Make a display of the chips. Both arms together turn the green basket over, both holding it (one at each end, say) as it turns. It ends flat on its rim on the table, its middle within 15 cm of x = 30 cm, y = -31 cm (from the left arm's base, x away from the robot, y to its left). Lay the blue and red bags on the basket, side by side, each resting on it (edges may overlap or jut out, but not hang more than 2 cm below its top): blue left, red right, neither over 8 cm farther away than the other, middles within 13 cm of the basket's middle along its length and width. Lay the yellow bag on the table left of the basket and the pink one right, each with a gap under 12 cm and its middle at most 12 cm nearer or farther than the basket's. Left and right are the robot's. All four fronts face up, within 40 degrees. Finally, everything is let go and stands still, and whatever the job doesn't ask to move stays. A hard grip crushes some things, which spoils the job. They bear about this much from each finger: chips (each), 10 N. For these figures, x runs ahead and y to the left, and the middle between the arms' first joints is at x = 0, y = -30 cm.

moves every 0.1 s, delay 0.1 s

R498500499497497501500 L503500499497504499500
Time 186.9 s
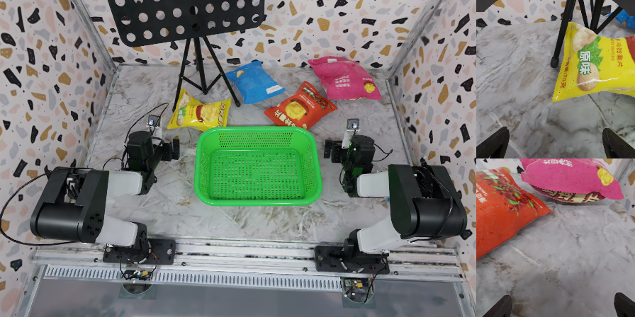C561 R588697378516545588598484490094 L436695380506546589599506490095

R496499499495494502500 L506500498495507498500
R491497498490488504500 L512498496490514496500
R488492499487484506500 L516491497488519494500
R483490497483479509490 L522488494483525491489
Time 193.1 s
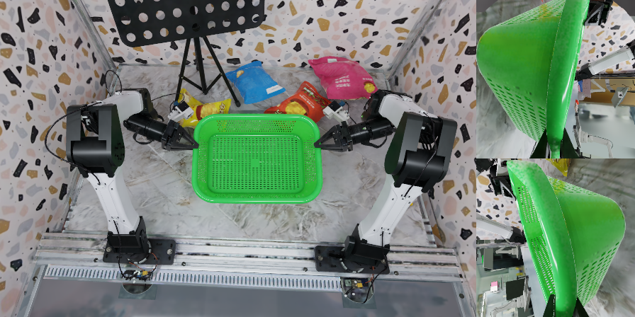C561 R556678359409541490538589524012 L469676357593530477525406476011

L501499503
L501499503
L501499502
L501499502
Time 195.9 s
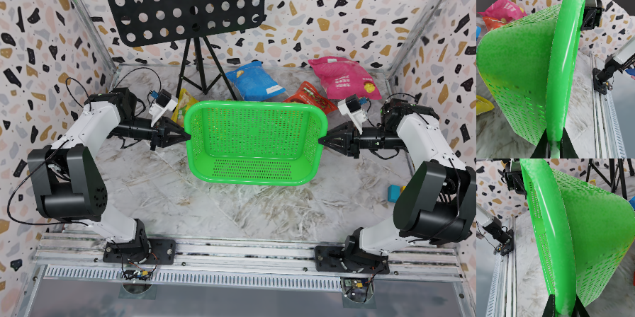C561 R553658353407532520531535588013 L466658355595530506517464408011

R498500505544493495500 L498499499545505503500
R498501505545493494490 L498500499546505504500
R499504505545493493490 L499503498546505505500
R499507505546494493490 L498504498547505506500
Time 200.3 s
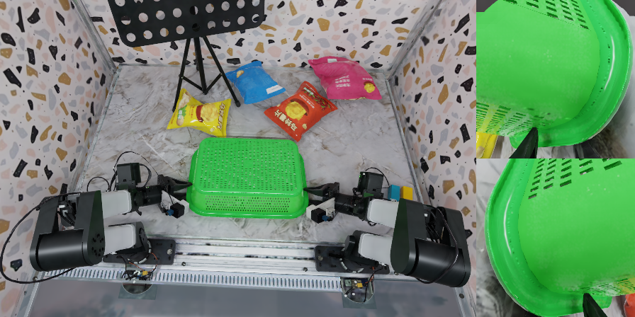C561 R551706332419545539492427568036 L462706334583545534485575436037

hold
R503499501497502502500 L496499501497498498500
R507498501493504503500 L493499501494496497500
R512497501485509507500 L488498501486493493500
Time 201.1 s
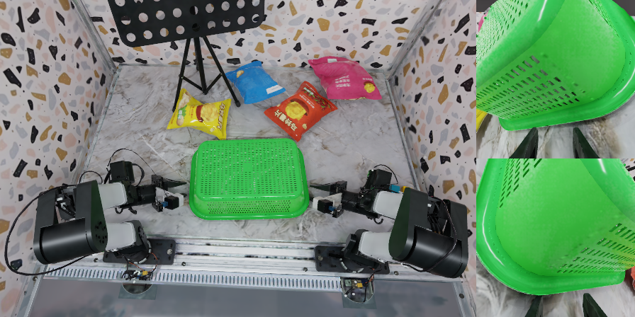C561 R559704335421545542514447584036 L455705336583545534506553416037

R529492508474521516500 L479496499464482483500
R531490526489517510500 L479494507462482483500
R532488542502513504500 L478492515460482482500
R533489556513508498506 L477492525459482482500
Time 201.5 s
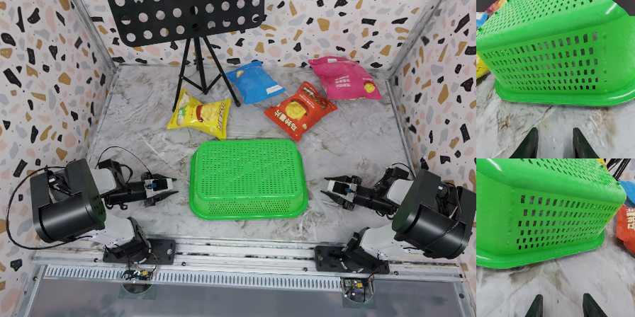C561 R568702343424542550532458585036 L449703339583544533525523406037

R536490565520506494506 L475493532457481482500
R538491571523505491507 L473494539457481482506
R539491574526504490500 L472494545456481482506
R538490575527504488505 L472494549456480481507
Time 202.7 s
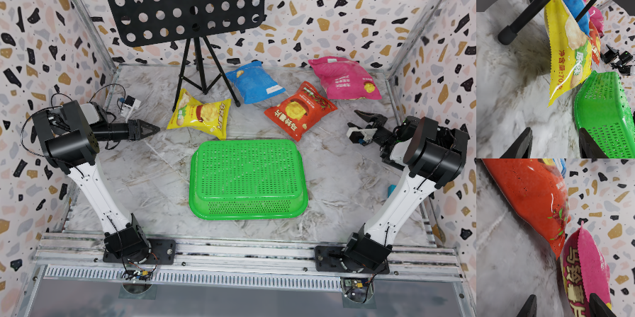C561 R601696406442514580516406529048 L430697389589534531543416468048

R527488540520514492500 L501500517478492482500
R520490524513511495500 L499501510486495488500
R516493514508509497500 L497501507492497493500
R513496508505508498500 L497502504495498497500
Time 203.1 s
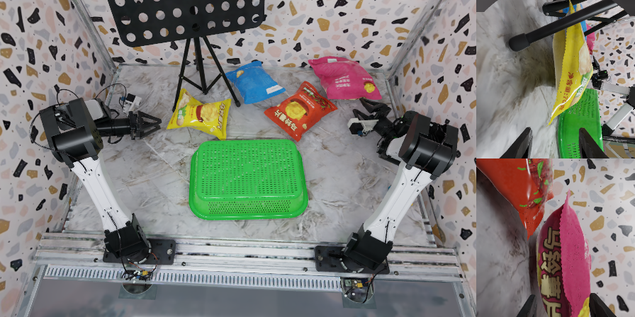C561 R605693415447506584512402514048 L431696393591527532532406487048

R512500507503507498500 L497503503497499498500
R511502506502507499500 L497504503
R511502506502507499500 L497504503
R510503505501506499500 L497504502
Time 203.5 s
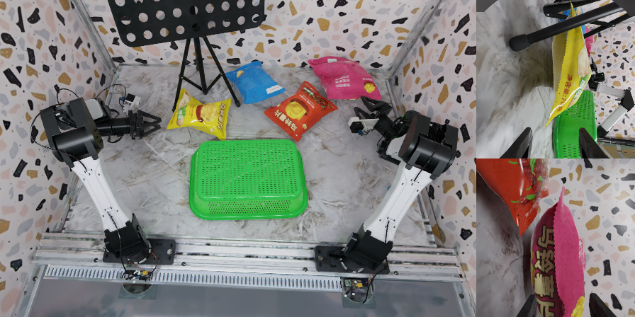C561 R606693415448505586512401512048 L431696393591526531531406488048

R508502503501504499500 L498503501
R505500502 L498501500
R503499500 L498501500
R502500499
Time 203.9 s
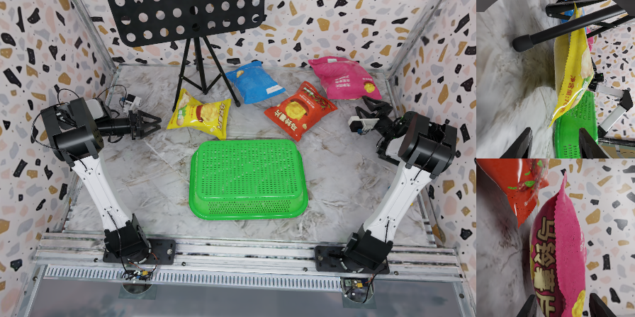C561 R607693416452504587511401511048 L431697394591526531531405489048

hold
hold
hold
R496501504 L505498503
R493501508 L511497505501500502500
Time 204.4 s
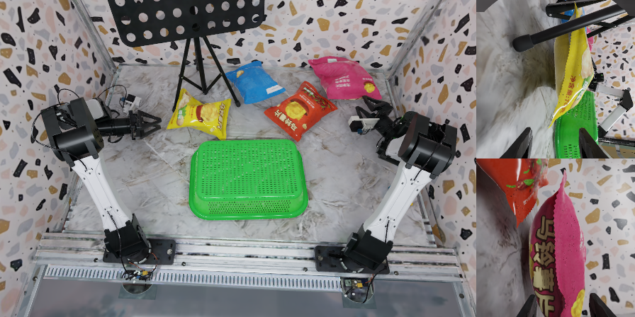C561 R607693416452504587511401511048 L431697394591526531531405489048

R491501513500501499500 L515498508
R487502516 L520498508
R485504518 L521493511503499502500
R486505518 L519490513504498502500
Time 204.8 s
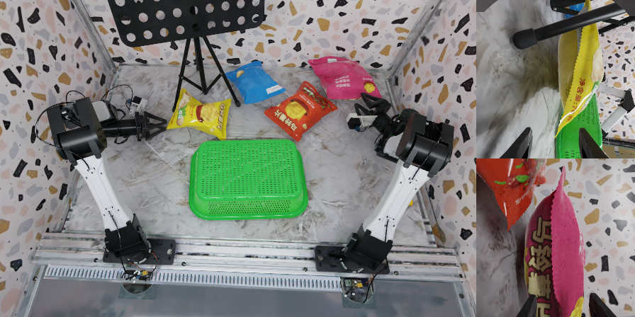C561 R605692420452503588510401509048 L437701394592527530531405492048

R490506516 L516490514505498502500
R492505514 L514490515505498502500
R494504510498501501470 L508489512505498502468
R496503506498500501470 L504486508504498502468
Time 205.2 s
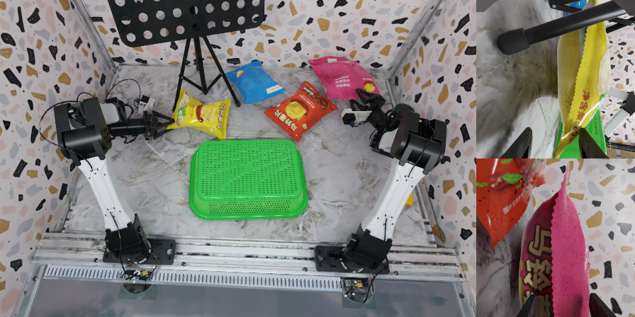C561 R603693425452503588510401509034 L442702396591528530531405493034

R497504503498500501483 L504478508505499502482
R498503502 L506475507504499503500
R498502502 L509471506503499503500
R498501502 L511467507503499503500
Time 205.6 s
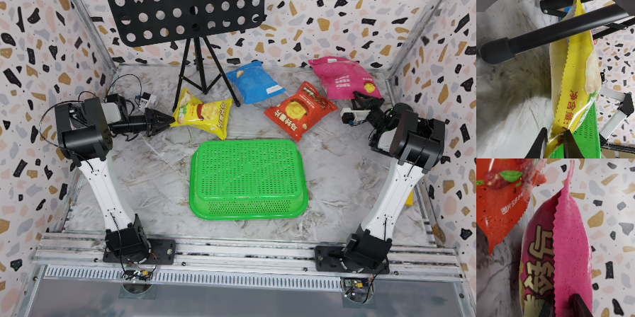C561 R603693425453504588510401509018 L444696398592526531530405491017

R498500502 L512466507503499503500
R498499502 L513467508502499503500
R498499502 L515470508502498503500
R498498501 L516471509502498503500
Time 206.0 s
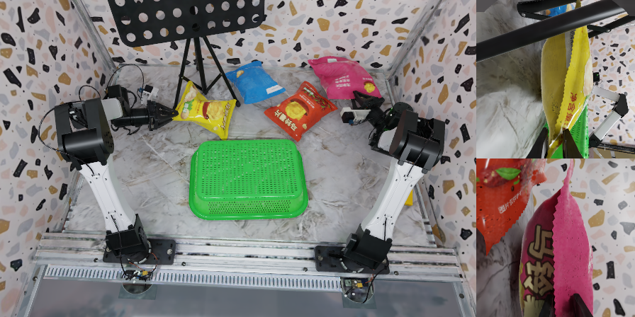C561 R603693426453504588510401510018 L448689399592526530529405491017

R498498501 L515471510503498504500
R498497501 L514472511504498504500
R498497501 L508478509504497504500
R498497501 L503482508505497504500
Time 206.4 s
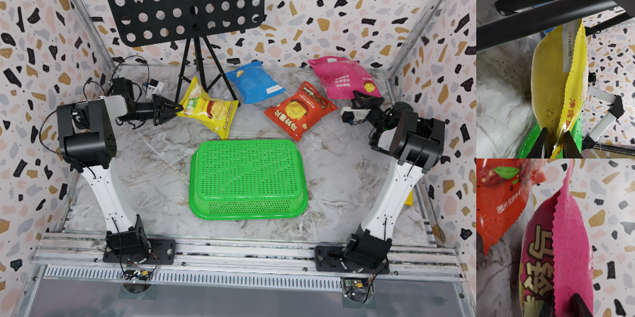C561 R603693426453504588510401510018 L453684401592526529529405493017

R498497501500500500492 L499485507505497504492
R498497501500500500492 L498487505505497504492
R498497500 L498488505505497504500
R499497500 L498490504504497504500
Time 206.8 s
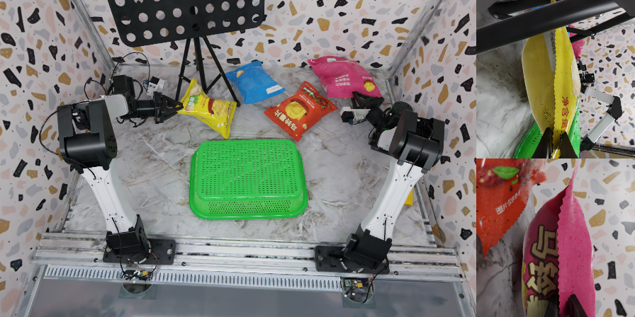C561 R602693426453505588510401511010 L453682402592526530530405491009

R499497500 L499493503503498504500
R499497500 L500497502502499503500
R499497500
R499497500
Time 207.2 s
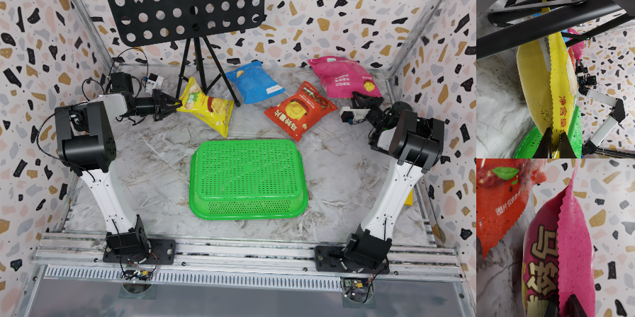C561 R602693426453505588510401511010 L453681402591528532532406490009

R499497500
R500489492 L501489497
R500480485 L503479493
R500473471 L509467483
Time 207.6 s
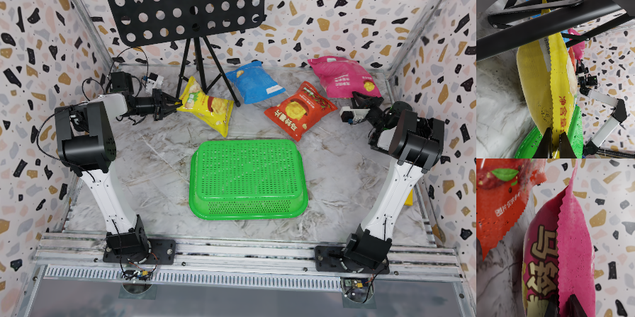C561 R602693425453506588511401512010 L453679402590529533534407489009

R502469461 L514461473
R504470462503499499500 L517464470498501497500
R507471466505499498500 L515470473498501496500
R507476479506499498500 L509484483497501496500
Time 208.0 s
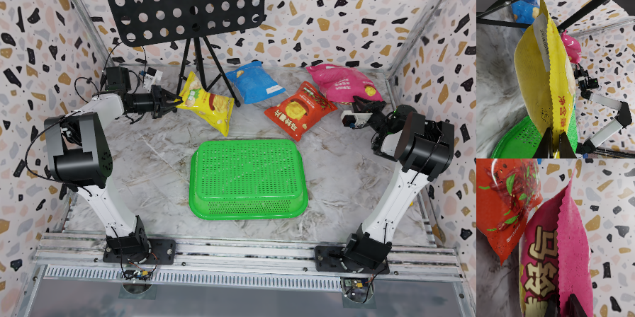C561 R600687415453508588513402516010 L457668394589529534535407487009

R504482487506499498500 L504493492497501497500
R502486494506499497500 L502498498498501497500
R502488495506499497500 L502499498498502497500
R502487495506499497500 L502498498498502497500
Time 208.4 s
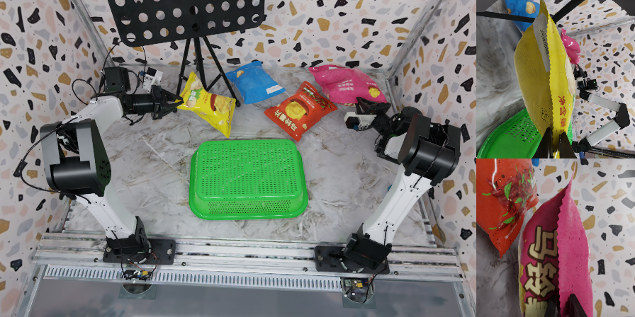C561 R601686413453508588513402516010 L457666393589530534535407489009

R503487495506499497500 L502498498499502497500
R503487496506499497500 L502498499499502497500
R503488498506499497500 L502498499499502497500
R502492499504500498500 L502498499499502497500
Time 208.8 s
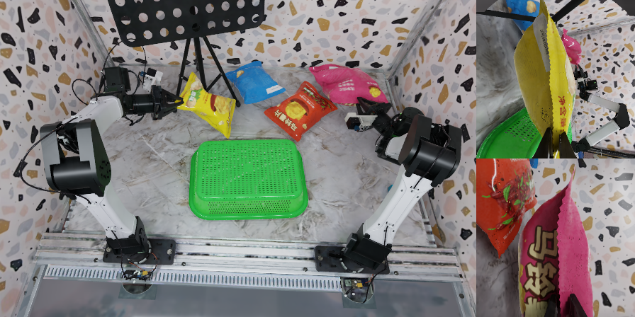C561 R601683412453506588512402513010 L457666392589529534535407489009

R500497499 L501498500
hold
hold
hold
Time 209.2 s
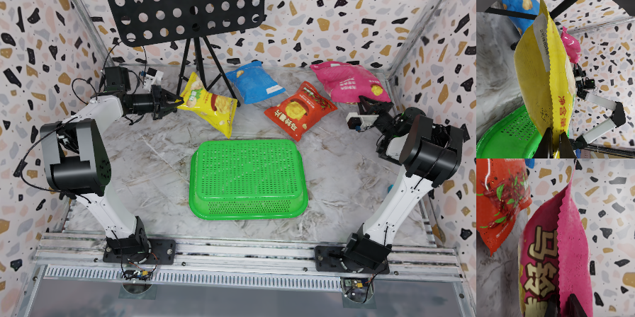C561 R601682411452504588510401511010 L458665392591528532532406489009

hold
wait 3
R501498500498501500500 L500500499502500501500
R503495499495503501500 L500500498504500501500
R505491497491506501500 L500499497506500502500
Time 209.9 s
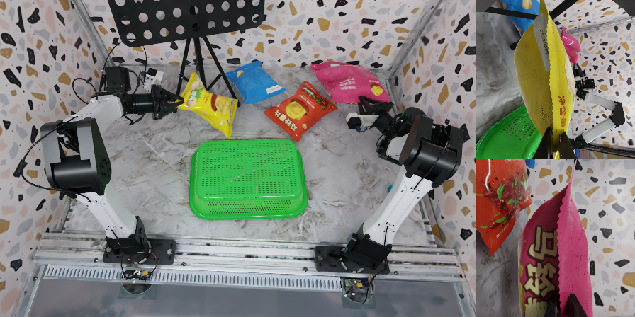C561 R601681411452505588510401511010 L458666392591527532532406490009

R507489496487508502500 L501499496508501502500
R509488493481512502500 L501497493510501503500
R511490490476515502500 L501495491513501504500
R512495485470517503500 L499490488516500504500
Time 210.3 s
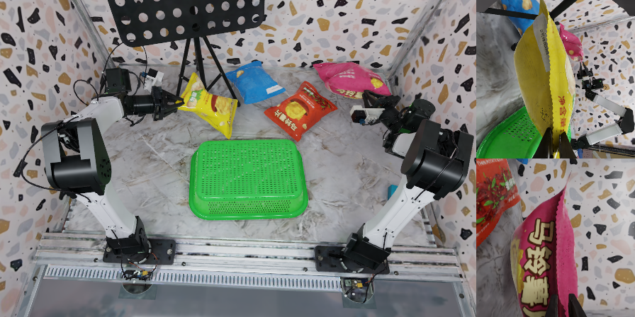C561 R603669409460511591510402516009 L458667391591527533533407486009

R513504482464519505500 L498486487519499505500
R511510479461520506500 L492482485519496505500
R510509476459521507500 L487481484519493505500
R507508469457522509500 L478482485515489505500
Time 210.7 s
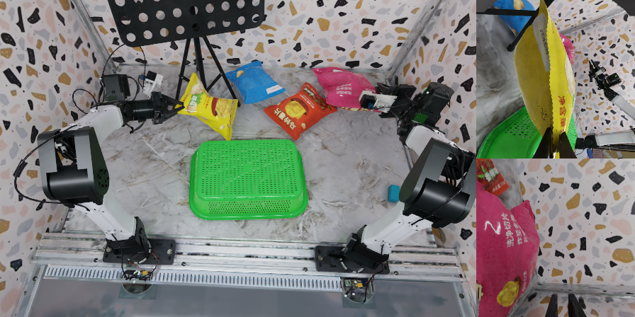C561 R607658403479534592517409538009 L457664385589524538535410474009

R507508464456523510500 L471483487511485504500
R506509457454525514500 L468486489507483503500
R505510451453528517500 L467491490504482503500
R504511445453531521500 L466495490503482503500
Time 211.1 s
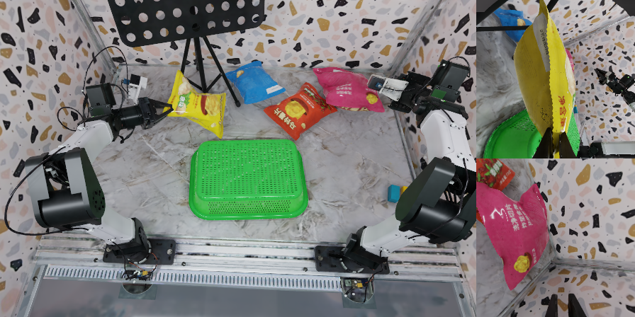C561 R610650397492555583533423555009 L449660381584522549539412474009

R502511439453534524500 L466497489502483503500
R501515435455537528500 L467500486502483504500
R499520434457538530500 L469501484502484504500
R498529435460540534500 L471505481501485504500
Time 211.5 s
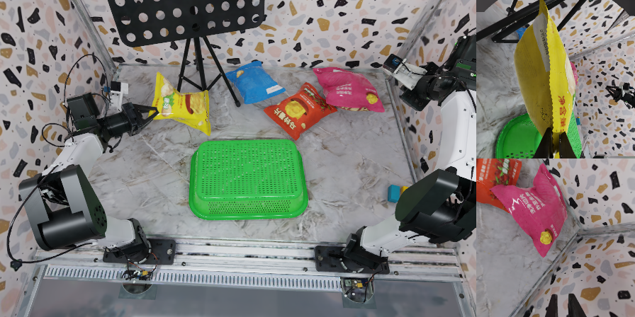C561 R611642381501578563568453556009 L438659377575522563543412479009

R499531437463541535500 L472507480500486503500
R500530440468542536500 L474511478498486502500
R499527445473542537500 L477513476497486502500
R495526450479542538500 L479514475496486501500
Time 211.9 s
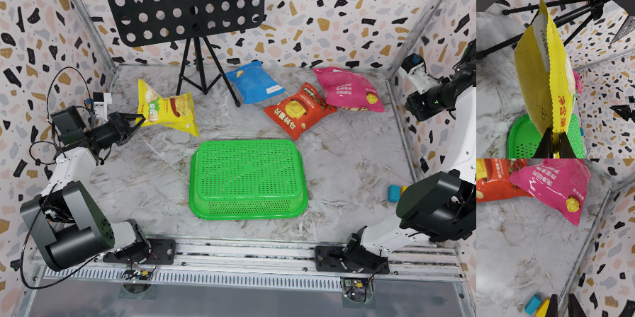C561 R613647366497589546595488529009 L429661370566523572544411487009

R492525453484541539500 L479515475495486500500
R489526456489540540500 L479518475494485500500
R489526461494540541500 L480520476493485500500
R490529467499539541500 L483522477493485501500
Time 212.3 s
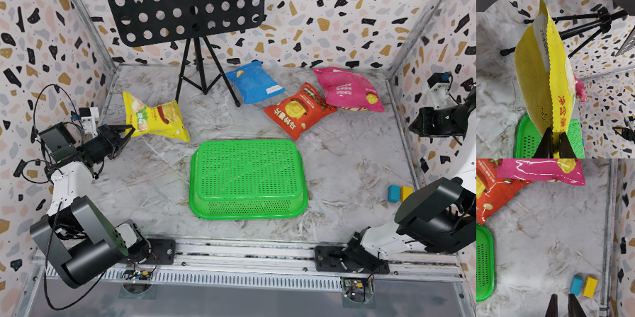C561 R613654352486588545597522488009 L422664364556525579543410498009

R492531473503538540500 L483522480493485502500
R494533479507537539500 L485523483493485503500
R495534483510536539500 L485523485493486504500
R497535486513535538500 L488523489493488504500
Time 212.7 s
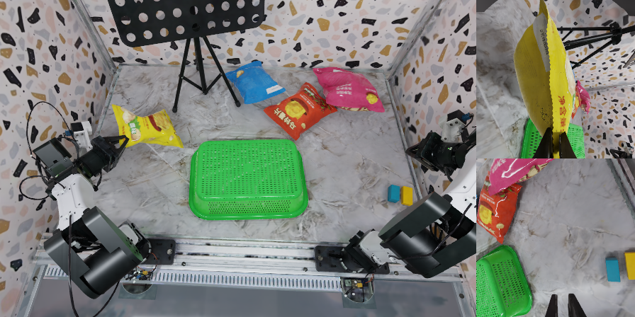C561 R613665342480580557576549458009 L419668359547529584543410507009

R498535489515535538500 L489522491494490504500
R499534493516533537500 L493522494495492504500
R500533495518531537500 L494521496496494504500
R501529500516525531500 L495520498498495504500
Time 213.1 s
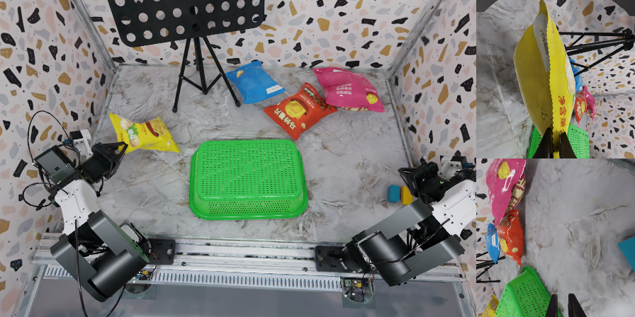C561 R612679337483564575537575445009 L417673357543533584542410514009

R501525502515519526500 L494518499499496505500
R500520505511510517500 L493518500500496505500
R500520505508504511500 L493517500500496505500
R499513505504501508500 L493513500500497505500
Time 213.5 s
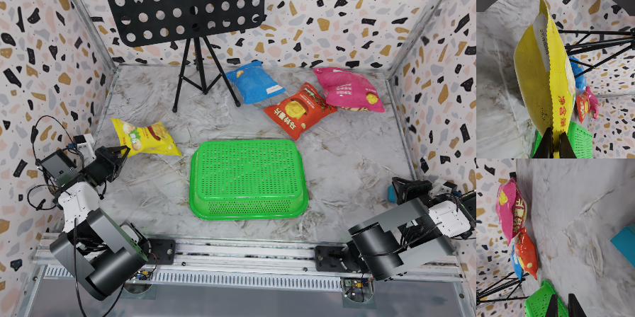C561 R613687336487552584516585450009 L417677357542533584542410515009

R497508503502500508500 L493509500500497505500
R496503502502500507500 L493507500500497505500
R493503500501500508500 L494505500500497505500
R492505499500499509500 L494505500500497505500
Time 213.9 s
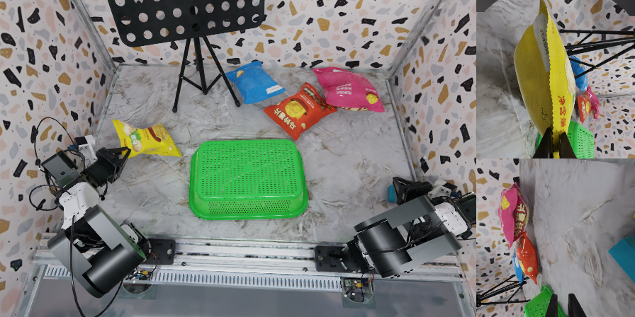C561 R614688338488550586517586452009 L417678357542533584542410515009

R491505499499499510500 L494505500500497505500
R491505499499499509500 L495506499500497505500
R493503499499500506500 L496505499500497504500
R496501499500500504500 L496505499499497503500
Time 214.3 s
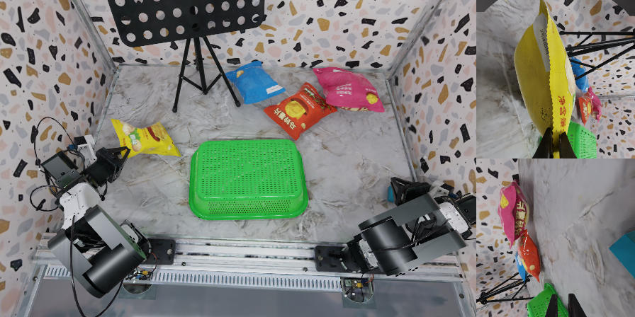C561 R613689337485549586512587452009 L417678357541533585544411513009

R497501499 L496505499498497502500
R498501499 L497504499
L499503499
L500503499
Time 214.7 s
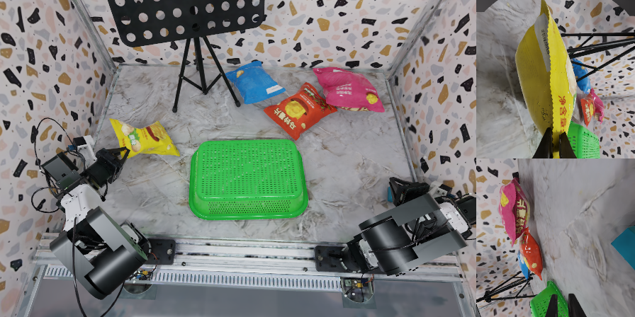C561 R612689337483549586510587452009 L416678357538534586546412514009

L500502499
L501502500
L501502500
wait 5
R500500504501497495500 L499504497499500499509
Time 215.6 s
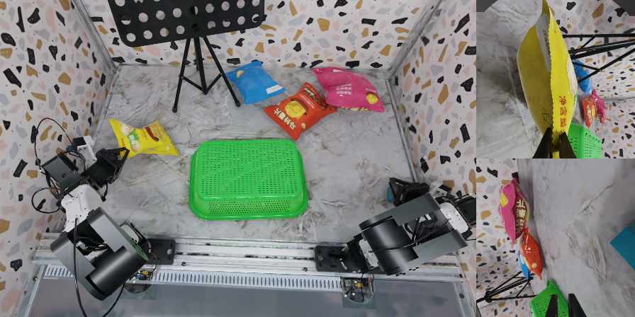C561 R612689337483549586509587452009 L416679357538534586546412515009

R500500507502494491500 L498507495499500499509
R499500514505488483500 L495512489500501498508
R498500520508483477500 L493514485502503499500
R497499526512479469500 L493515483504504500500
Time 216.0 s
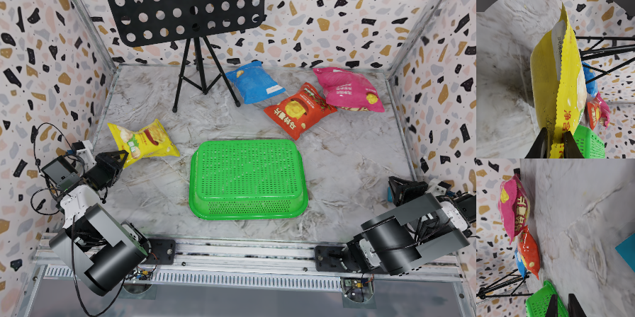C561 R611690340481548586522587456009 L411685355533539586544413523019

R499498530515476463500 L498513483506507500500
R499496533517475459507 L501513485507507500505
R501494535519475457506 L501516487507507500500
R501493537521476455510 L501516489508507501506
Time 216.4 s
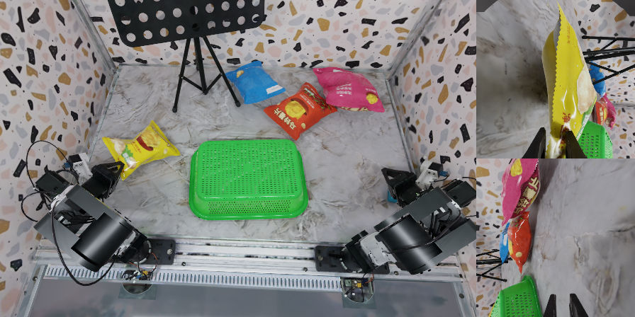C561 R609692348474545585557578476015 L408693349534541584543413525024

R502492538522477455506 L500514490509506501500
R502492539523478454510 L499504488510505502509
R503492539523479453507 L497495487511505502507
R504490541525481452510 L494487484510504502512
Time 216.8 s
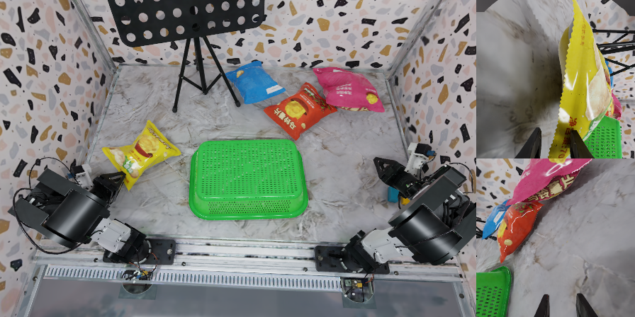C561 R607693358468540586585553507027 L407701344536542583544414525034

R506488542526482452506 L492483481510504501509
R507486544528483451510 L494481477510503500505
R507485546529484451507 L496482474509503499500
R505485546530485451510 L499467479507503499500
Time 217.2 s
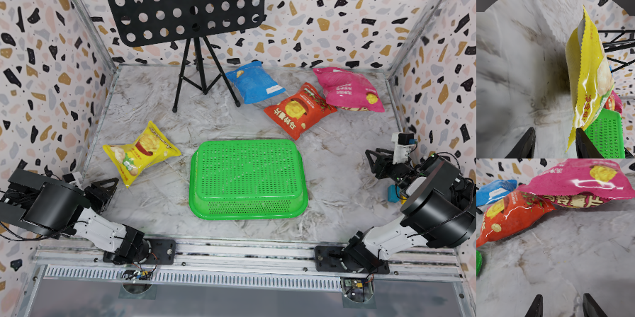C561 R606694368465536586594512533040 L401700337535539585546414521042

R504484546530487451507 L501453485505502500500
R504483546531488452507 L504447492505501499500
R503483546532489452500 L506448495504499498500
R503483546533491452500 L507463498504498495500
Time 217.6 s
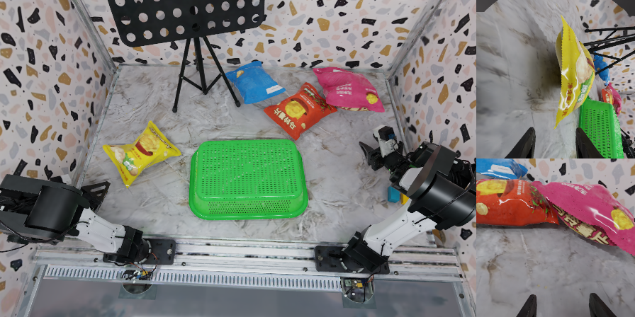C561 R604693379464530588582465546049 L400690332535540584551416519042

R501484545534492453500 L505474500504498494500
R501482545535494453500 L503482501504498494500
R501481545535495454500 L500485502504498496500
R501480541533497458500 L498486503504497497500
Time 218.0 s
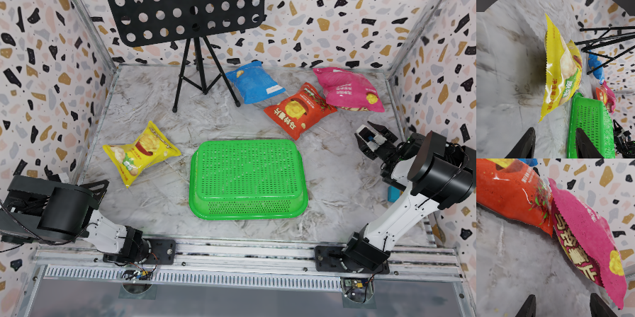C561 R603694392464521591548421538049 L402687331537540584548414519042

R501480537531498462500 L497486503505497498500
R501481529526500470500 L497488503505497498500
R502483524521501476500 L497489503504497499500
R502484517515502485500 L498492503503498499500
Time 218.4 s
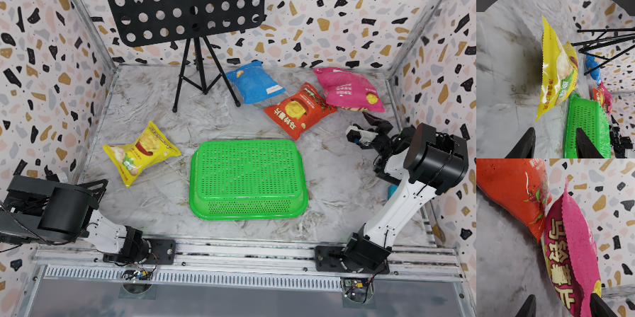C561 R602692398464513592524406523049 L402685331537537585546413518042

R503486513511503490500 L498495502
R503489510507503495500 L499498501
R503491509505503497500
R502492509504503498500
